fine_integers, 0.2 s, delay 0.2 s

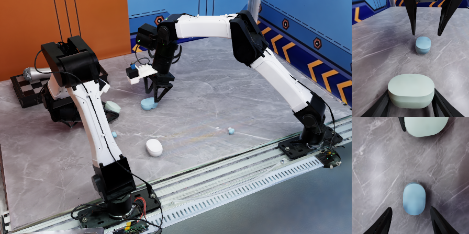R 379 58 55, -5 33 -94, 100 7 -2, 59. L 385 209 27, 22 -89 -40, -97 -24 -2, 58. Camera -623 446 790, 71 -34 -61, -42 -91 0
37900,5755,5512,-19583,-20886,-3062,5895,38512,20941,2718,17091,-13597,11355,5776

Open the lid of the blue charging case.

38318,6481,3856,-19787,-20781,-3209,6010,38475,20854,1466,17037,-13575,11391,4688
